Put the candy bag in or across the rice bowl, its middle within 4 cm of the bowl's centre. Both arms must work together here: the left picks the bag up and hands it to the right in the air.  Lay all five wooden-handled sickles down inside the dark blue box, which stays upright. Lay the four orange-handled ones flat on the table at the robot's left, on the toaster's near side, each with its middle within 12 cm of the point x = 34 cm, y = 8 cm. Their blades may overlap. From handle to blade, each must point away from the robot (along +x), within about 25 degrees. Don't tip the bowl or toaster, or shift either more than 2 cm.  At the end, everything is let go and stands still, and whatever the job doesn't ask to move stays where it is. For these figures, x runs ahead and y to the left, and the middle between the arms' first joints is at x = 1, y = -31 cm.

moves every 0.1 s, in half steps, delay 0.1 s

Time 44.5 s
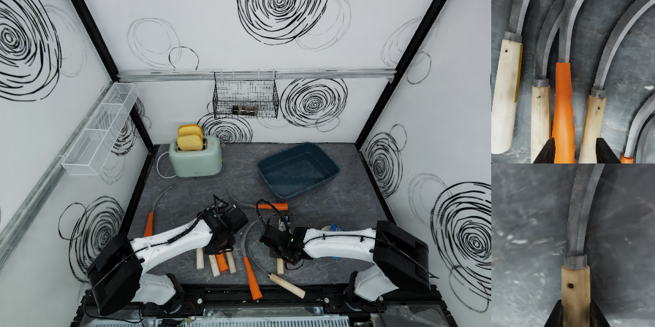C550 R532715324493594534599510493020 L475705324493597523591497540032

R510412529504508503490 L480510497500498509500
R518422536503510501490 L479510495500500509500
R520424544504510500490 L479508495500500509500
R517414554505512502490 L479508495500500509500
R509430540506508504490 L479508495500500509500
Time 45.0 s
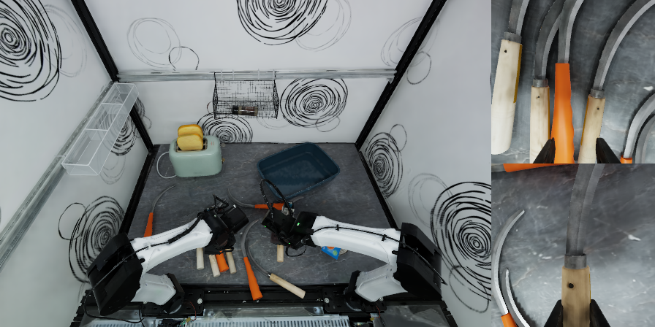C550 R532701329493593536598512487020 L476705324493597524591497541032

R511438548507510505490 L479508495500500509500
R518446556506512504490 L479508495500500509500
R517440572507516505490 L482508496499500507500
R509450583511516508490 L487504496
R509470588510518506490 L492500497
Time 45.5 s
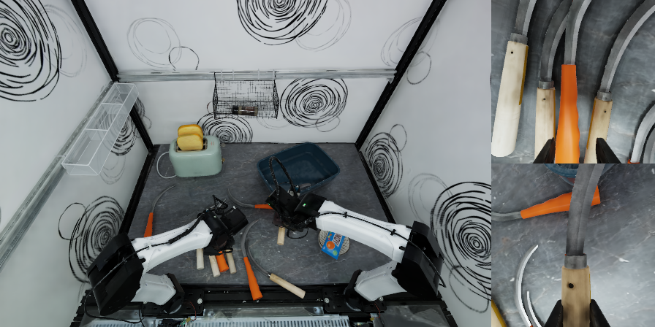C550 R534689342494592540596517477020 L474706324490597524591499541032

R511484591510520506490 L495500498
R502484571510514506490 L495500498
R499480577512514510490 L494500496
R499476586514516511490 L495500498
R502476605515520512490 L495500498
